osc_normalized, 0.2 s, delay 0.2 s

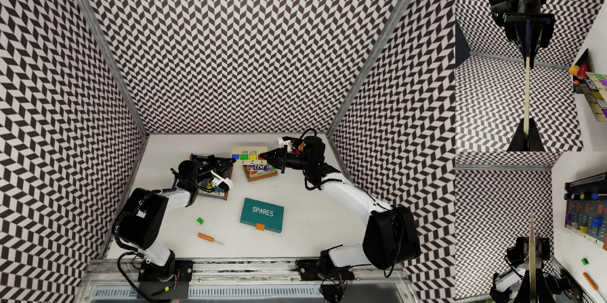R 347 -71 279, 33 93 -18, -5 -17 -98, 4. L 338 47 258, 36 -92 14, -5 -17 -98, 4. Camera -123 71 879, 64 0 -77, -1 -100 0

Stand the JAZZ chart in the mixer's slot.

[0.000, 0.000, 0.000, 0.000, 0.000, 0.000, 0.99, -0.006, 0.006, -0.003, -0.005, 0.004, -0.003, 0.46]
